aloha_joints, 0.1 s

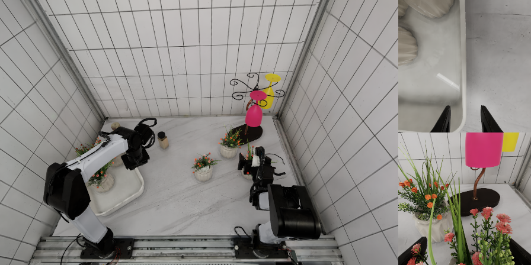R joints -5 84 11 63 -7 3, 360 -312 116, 98 5 -19, 4 -100 -5, 93. L joints -23 99 82 -71 -15 -58, 312 219 122, 12 22 -97, 56 -82 -12, 33. Camera -133 -94 862, 65 3 -76, 0 -100 -4
[-0.393, 1.734, 1.426, -1.248, -0.260, -1.008, 0.35, -0.083, 1.472, 0.196, 1.093, -0.127, 0.047, 1.00]

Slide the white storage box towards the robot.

[-0.403, 1.744, 1.429, -1.286, -0.300, -1.035, 0.36, -0.083, 1.472, 0.196, 1.093, -0.127, 0.047, 1.00]
